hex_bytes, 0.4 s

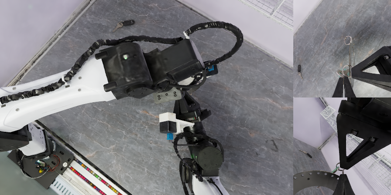R 91 563 180, -32 -26 91, 69 -72 4, 2. L 72 536 199, 38 87 30, 20 24 -95, 1. Camera 769, 0 96 27, 100 0 0

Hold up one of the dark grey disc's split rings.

7E979A8038667F1824FFF77A8218547C780077BFFF
